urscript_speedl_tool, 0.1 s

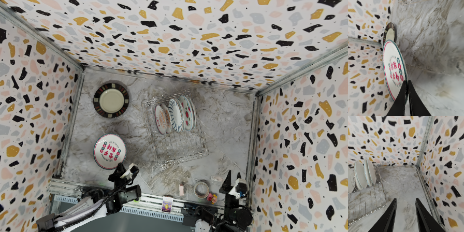R 268 823 -161, 25 38 89, 97 -4 -25, 36. L -295 989 -146, -20 60 77, 53 73 -44, 5. Camera 1119, 0 99 12, 100 0 0

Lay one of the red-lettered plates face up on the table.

speedl(in_tool([0.000, 0.000, 0.000, 0.00, 0.00, 0.00]), a=5) # right
rq_move(157) # right
speedl(in_tool([-0.148, 0.089, 0.119, -0.01, -0.43, 0.49]), a=5) # left
rq_move(255) # left
